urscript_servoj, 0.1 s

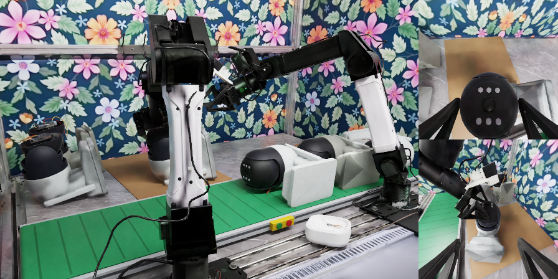R joints 24 111 93 -16 -47 -27, 437 6 230, 23 89 -40, 97 -26 -1, 95. L joints -16 99 76 -20 5 -9, 462 145 163, 66 -29 -69, -24 -95 17, 93. Camera -436 544 411, 81 -51 -27, -53 -85 1
servoj([0.4159, 1.9340, 1.6166, -0.2809, -0.8117, -0.4625]) # right
rq_move(3) # right
servoj([-0.2828, 1.7339, 1.3179, -0.3408, 0.0924, -0.1648]) # left
rq_move(10) # left

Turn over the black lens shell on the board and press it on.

rq_move(0) # right
servoj([-0.2875, 1.7611, 1.3004, -0.3989, 0.0976, -0.1659]) # left
rq_move(38) # left
